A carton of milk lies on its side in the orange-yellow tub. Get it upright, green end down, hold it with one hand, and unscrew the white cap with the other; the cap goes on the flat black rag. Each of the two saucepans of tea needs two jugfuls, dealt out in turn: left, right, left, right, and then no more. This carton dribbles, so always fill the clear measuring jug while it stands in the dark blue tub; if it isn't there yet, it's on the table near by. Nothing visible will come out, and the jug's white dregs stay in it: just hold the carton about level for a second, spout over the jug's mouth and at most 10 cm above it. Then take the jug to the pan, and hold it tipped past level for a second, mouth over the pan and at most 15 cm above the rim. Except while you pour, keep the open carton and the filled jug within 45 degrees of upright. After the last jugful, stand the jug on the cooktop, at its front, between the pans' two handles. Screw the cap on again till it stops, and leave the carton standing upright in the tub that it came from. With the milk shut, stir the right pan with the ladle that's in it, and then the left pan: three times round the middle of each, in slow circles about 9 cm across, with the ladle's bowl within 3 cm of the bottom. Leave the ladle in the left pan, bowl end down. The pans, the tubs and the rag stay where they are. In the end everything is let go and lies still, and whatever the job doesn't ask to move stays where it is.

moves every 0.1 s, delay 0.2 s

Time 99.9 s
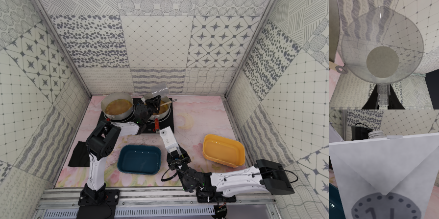C551 R511669327466503594590472533050 L494666412550487586471404502012

hold
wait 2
L501515501494500514490
L501530501488500527490
L498535497482501547490
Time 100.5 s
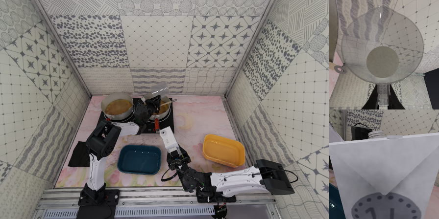C551 R511669327466503594590472533050 L494666412550487586472404502012

L492526491480502560490
L484503485483504566490
L477490479484504568490
L472491474485504568490
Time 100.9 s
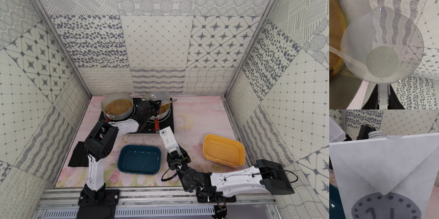C551 R511669327466503594590472533050 L495677413548527583517404521012

L471498468484505569490
L467498461488509563490
L462495460493513556490
L448497452497518548490
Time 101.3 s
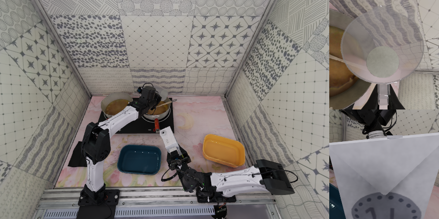C551 R511669327467503594590472533050 L493664410531552579564427523012

L438483444502522541490
L428463439507525533490
L425452442510526528490
L433465450509526526490
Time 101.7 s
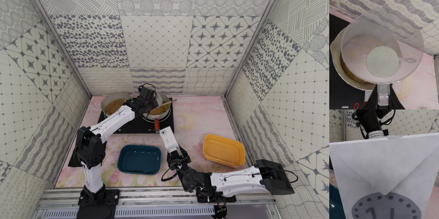C551 R511669327467502594590472533050 L479666395522566572591459509012

L443487455507525526490
L455521464502523526490
L462544470499521525490
L469557478499518521490
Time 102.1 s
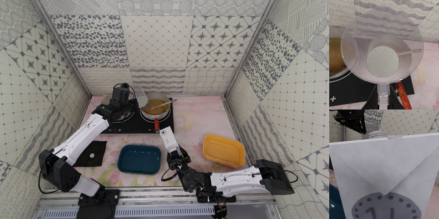C551 R511669327467502594590472533050 L457656383524562575597478487012

L475559484500516518490
L483554490503512512490
L490549496505508507490
L496540498505505503490
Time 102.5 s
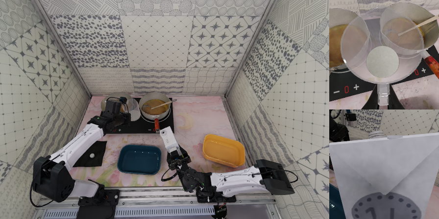C551 R511669327467502594590472533050 L447680376521573565597495475012

L498534500505503501490
L499524500503502501490
L499520497500501502490
L499510497
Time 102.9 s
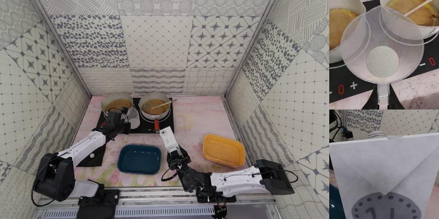C551 R511669327467502594590472533050 L446695374521573565596497472012

L499504498
L498504497
L498504495
L498505495
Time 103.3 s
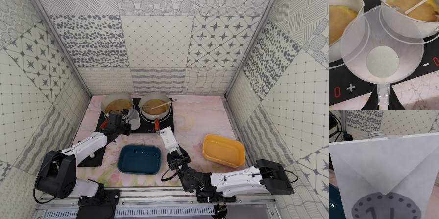C551 R511669327466502594590472533050 L446696375521572566596497472012

L498505494
L498504495
L498503496
L498502496
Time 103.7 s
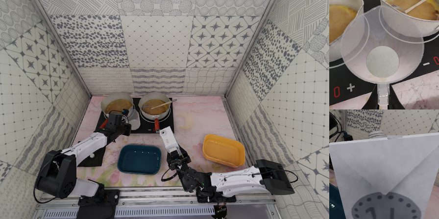C551 R511669327466502594590472533050 L446697374521573565596498471012

L499502496
L499502496
L499502496
L498502496
L498502497
L499502497
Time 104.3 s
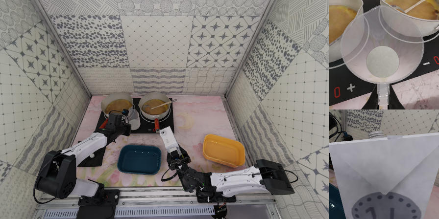C551 R511669327466502594590472533050 L446697374521572566596498471012

L499502498
L499502498
L499502498
L499502498
L499502499
L499502499
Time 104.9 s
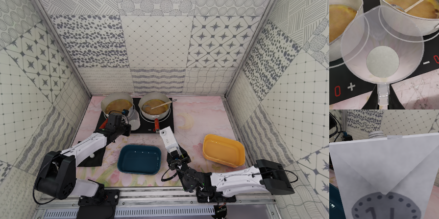C551 R511669327466502594590472533050 L446697374521573565596498471012

L499502499
L499502499
L499502499
L500502499
L500502499500500500523
L499502499500500500523
L500501500500500500519
L502495505503500498500
L503492507504500498500
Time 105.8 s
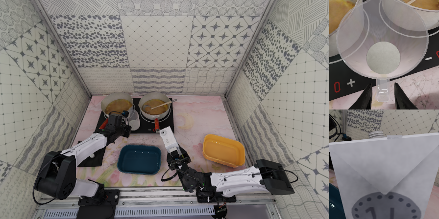C551 R511669327466502594590472533050 L445699371520576562596499471034

L503492508504500498500
L501489499501500499500
L498488490498500500500
L494474477496499500500
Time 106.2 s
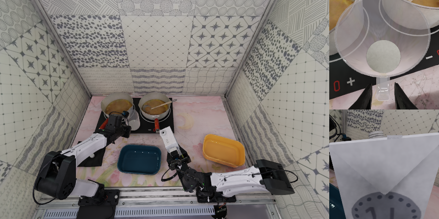C551 R511669327466502594590472533050 L445699372520575563596499471034

L490461468496499500500
L483460461492493497500
L477468456488487495500
L468494449479478493500
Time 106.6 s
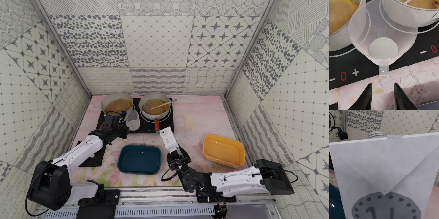C551 R511669327466502594590472533050 L442687363520576562596497473034

L458513444472470491500
L450522450470464491500
L448522458471461491500
L449519466474460491500
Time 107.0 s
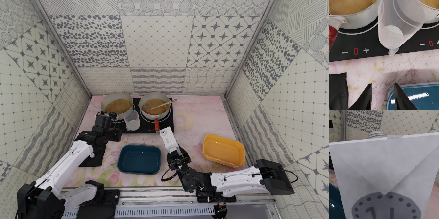C551 R511669327466502594590472533050 L432687352512585552599488497034

L451517472476460491500
L452518474475460491506
L453519475475460491506
L453518476476460491505
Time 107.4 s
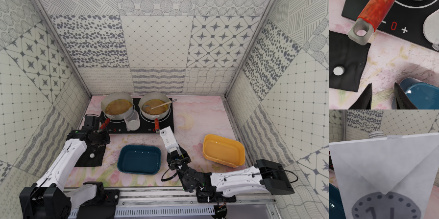C551 R511669327466502594590472533050 L414693344500594533590485542037

L453517476477460491500
L457520481481464492500
L461523487485469493500
L475533492490479495500
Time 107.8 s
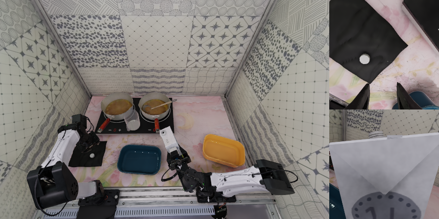C551 R511669327466502594590472533050 L397699340498599512563492577041

L485540498495487497500
L495542498498494498500
L501542494497497498500
L502532491496497497500
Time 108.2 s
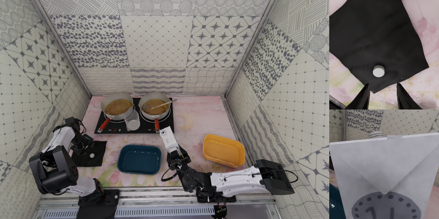C551 R511669327466502594590472533050 L390711339500600504550496587041

L503523491495498497500
L503514492496498497500
L504509492496498497500
L504506491496498497500
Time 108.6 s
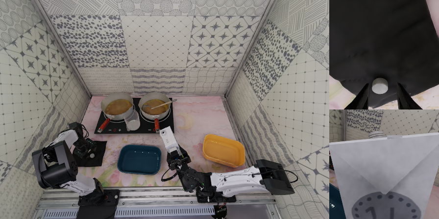C551 R511669327466502594590472533050 L390718338501600503549497587041

L504506490495498497500
L505506489495498497500
L505506489495498497500
L505505490495498497500
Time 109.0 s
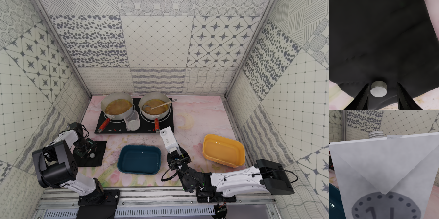C551 R511669327466502594590472533050 L390719338501600504549497587041

L503502493497499498500
L503501495
L502500496
L502500497
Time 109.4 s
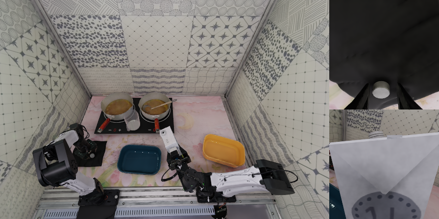C551 R511669327466502594590472533050 L391720337502600501548498588041

hold
hold
hold
hold
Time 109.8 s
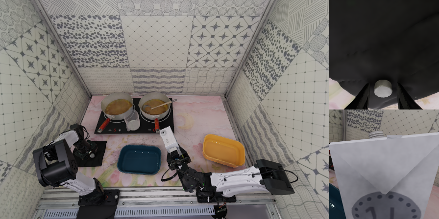C551 R511668327466502594590472533050 L391720336503600500548499588041

hold
L499498501
L499498501
L499498501
L499498501
L499498501500500500474
L499499501500500500474
L499499501500500500486
L499499502500500500492
L499499502501500500492
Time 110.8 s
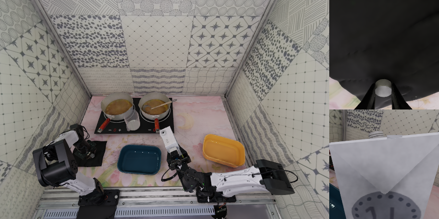C551 R511668327466502594590472533050 L391720336503600500548499588024

L499499502501500500492
L502491497498500499490
L505483492496500498490
L510465491496502497490
L514451491497503496490
R497512498496492494490 L530442492500508495490
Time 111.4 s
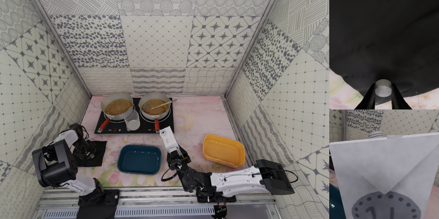C551 R511668327466502594590472533050 L392716334505600497547500588024

R493523496491484489490 L545441491501513493490
R494526495488480489490 L560442489501518491490
R496526495486478490490 L564442488501519490490
R500517498489484494490 L566444490502520490490
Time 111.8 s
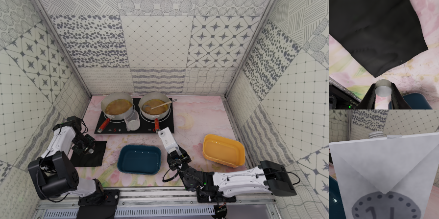C551 R510671327458509590585469543049 L402696335507600502558494581024

R503507501492489498490 L566445491503520490490
R501501500495494501490 L568449492504521490490
R498496499497496503490 L569452494505521490490
R497492499499498504490 L573456496506522489490
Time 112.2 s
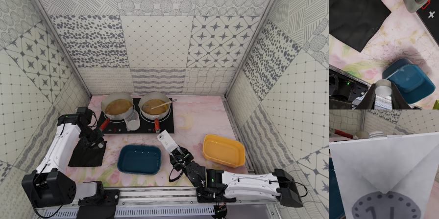C551 R512677328448521583576467556050 L422677335516598507576483563024

R498489500500500506490 L575459498507523489490
R499486501500501507490 L579464499507525489490
R500485502501502507490 L582470501507526489490
R500485503501502507490 L584474501507527489490
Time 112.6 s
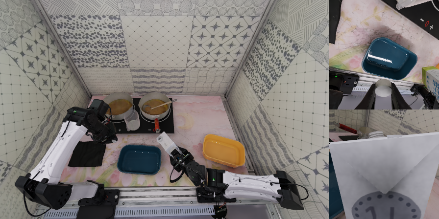C551 R512679327446524581574467559050 L446662334528595511589470535024

R500487502501502506490 L585475502507528489490
R501490502501502505490 L582476504508526489490
R501493501501501504490 L578477504508525489490
R501494502501502502490 L566482503507522491490
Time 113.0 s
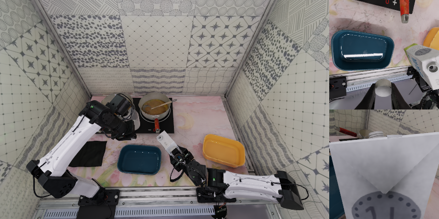C551 R511677327446522581575470559050 L471653332540592506592460505024

R501496502 L556485503506519492490
R501498501 L541490503505513494490
L530494503504510496490
L519498502502506497490
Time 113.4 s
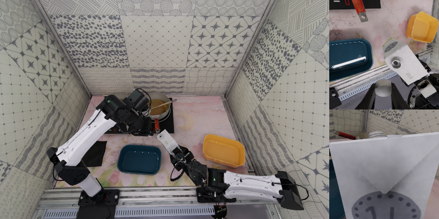C551 R512675328447520582577471557050 L488648333547588503587454486024

L514500502501505498490
R499502500 L511503501501504498490
R499502500 L511503502501503499490
R499502500 L511503502501503498490
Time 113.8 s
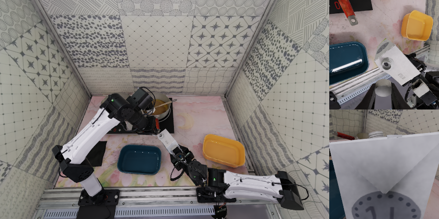C551 R512675328447520582577471557050 L490647333548587503586453483024

L511503502501503498490
L510502503501503498490
L508502503
L505502502
